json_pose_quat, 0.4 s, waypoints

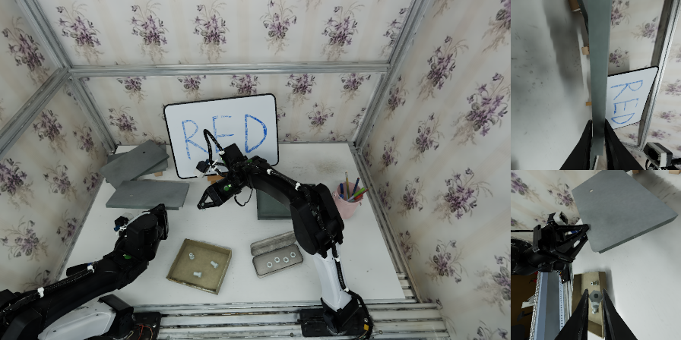R 315 90 160, -19 80 -56, 74 -26 -62, 15. L 313 226 140, 94 4 -33, 33 -9 94, 13. Camera -146 -66 863, 65 -2 -76, -2 -100 0
{"right": {"position": [0.315, 0.090, 0.160], "rotation": [0.453, -0.786, -0.406, -0.112], "gripper": 0.015}, "left": {"position": [0.313, 0.226, 0.140], "rotation": [0.378, 0.594, 0.560, 0.438], "gripper": 0.013}}

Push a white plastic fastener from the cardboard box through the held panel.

{"right": {"position": [0.347, 0.070, 0.177], "rotation": [0.543, -0.651, -0.497, -0.186], "gripper": 0.000}, "left": {"position": [0.289, 0.125, 0.136], "rotation": [0.372, 0.675, 0.545, 0.330], "gripper": 0.000}}
